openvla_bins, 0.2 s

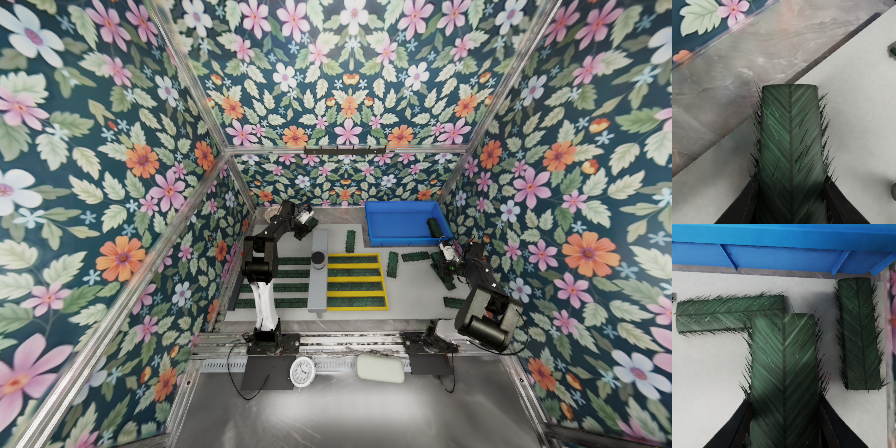R 483 194 893, -5 15 99, 100 -6 6, 38. L -156 24 1036, 39 15 91, 78 48 -41, 38. Camera 898, 0 -63 -77

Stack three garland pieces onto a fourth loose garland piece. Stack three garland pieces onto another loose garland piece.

144 120 140 128 128 128 68 128 128 128 128 128 128 66
